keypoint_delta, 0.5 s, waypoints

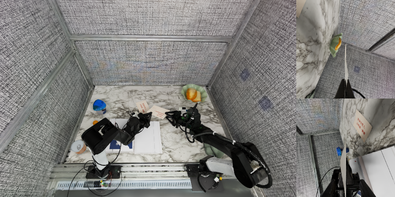R 140 705 444, -76 32 56, 20 94 -27, 36. L 30 733 476, 62 10 78, -19 -95 27, 1. Camera 868, 1 77 64, 100 -2 0

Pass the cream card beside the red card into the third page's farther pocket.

R498500502505516497496480507 L500500500501504499499496501
